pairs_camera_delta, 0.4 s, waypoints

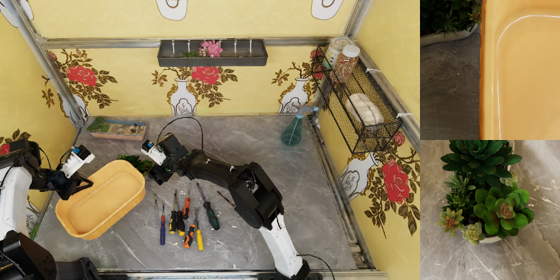R -200 106 930, -63 19 75, 49 -66 57, 78. L -381 138 770, 47 25 85, 73 44 -53, 3. Camera 889, -1 -63 -77

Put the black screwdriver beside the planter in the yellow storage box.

R: position x=+80 y=+15 z=-13 rotation rx=-4.5 ry=+7.5 rz=-2.8 grip=-18 | L: position x=+0 y=+0 z=+0 rotation rx=-0.5 ry=-0.1 rz=+0.0 grip=-3
